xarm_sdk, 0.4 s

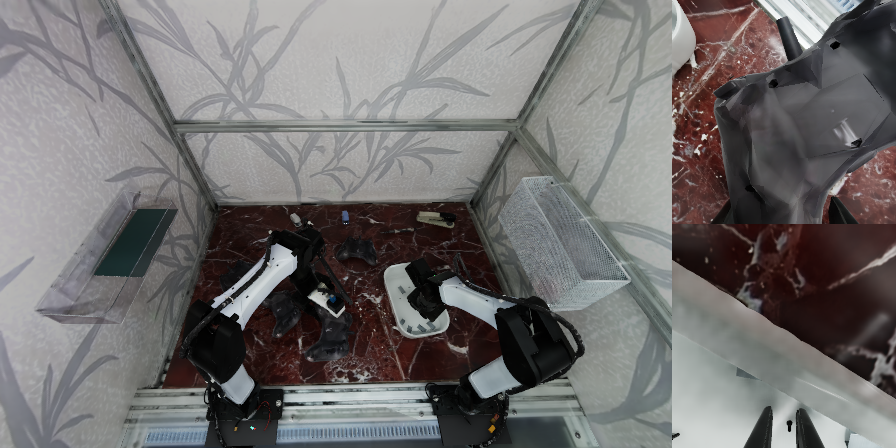R 256 -232 19, 14 -11 -98, -77 -64 -3, 13. L 199 88 176, -35 -40 -85, -74 67 -2, 52. Camera -82 64 912, 62 -2 -79, -2 -100 0
right.set_servo_cartesian([256.1, -231.5, 19.2, -178.0, -10.1, -50.3])
right.set_gripper_position(119)
left.set_servo_cartesian([199.3, 87.6, 175.9, -178.8, -32.3, -133.1])
left.set_gripper_position(478)

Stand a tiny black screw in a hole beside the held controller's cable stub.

right.set_servo_cartesian([255.3, -231.8, 16.7, -178.6, -9.9, -50.2])
right.set_gripper_position(110)
left.set_servo_cartesian([199.3, 87.6, 175.9, -178.9, -32.2, -133.1])
left.set_gripper_position(102)
